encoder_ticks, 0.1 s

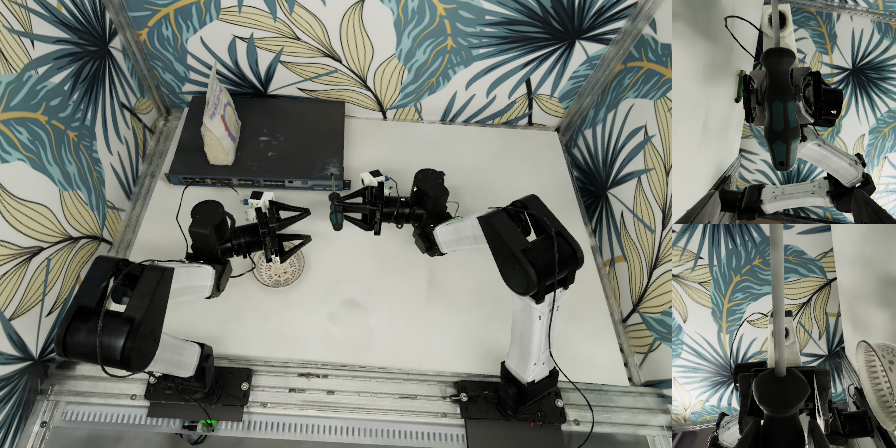R joints 28 118 56 59 -60 99, 340 48 155, 1 100 -3, -22 -3 -97, 26. L joints -8 82 19 55 61 -92, 279 116 171, 35 -94 -6, 18 0 98, 76. Camera -131 46 869, 52 1 -86, 5 -100 2
2368,3389,2680,2718,1363,3172,26,1959,2978,2265,2678,2742,997,76

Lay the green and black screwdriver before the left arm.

2372,3389,2685,2749,1362,3169,8,1959,2977,2267,2675,2741,1001,75
